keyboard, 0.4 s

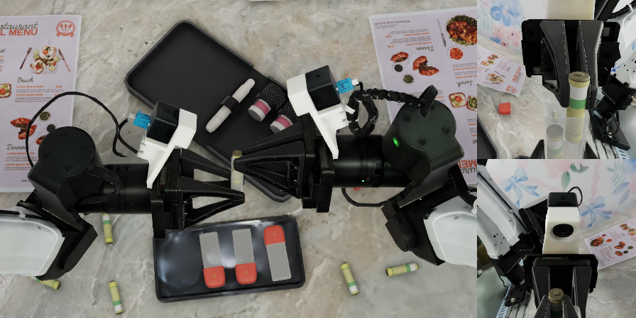R 12 639 246, -100 0 0, 0 44 90, 9. L -5 687 228, 100 2 0, 1 -45 -89, 25. Camera 850, 0 93 36, 100 0 0

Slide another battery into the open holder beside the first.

R> d1 r14 w5 i3 e1 j2 z19 L> a1 f13 s5 k3 e1 j2 x25
